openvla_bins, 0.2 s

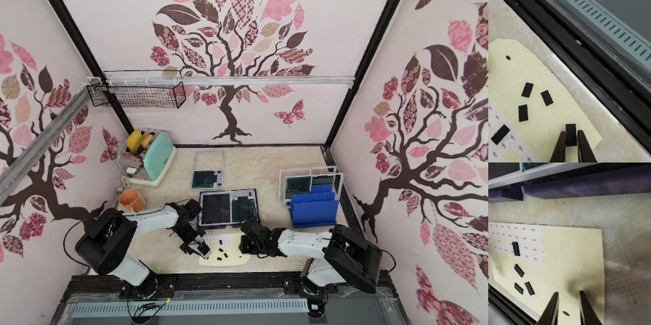R -6 357 837, -50 44 75, 87 24 44, 19. L -159 372 804, 51 81 29, -65 58 -49, 10. Camera 892, -1 -64 -77

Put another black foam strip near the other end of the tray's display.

128 128 127 128 128 128 51 130 115 122 128 126 124 17
